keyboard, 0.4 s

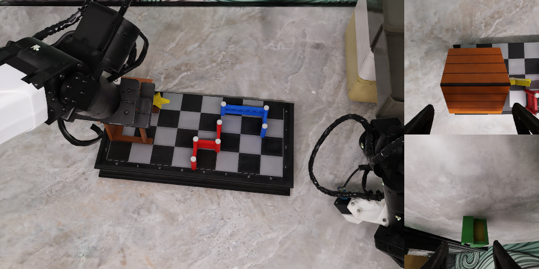R 330 688 182, 35 90 -28, 59 2 81, 51. L -142 572 385, 4 88 47, 99 2 -12, 92. Camera 731, -1 87 50, 100 1 0

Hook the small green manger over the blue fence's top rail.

R> f7 s1 L> a25 f7 s40 i7 e8 l3
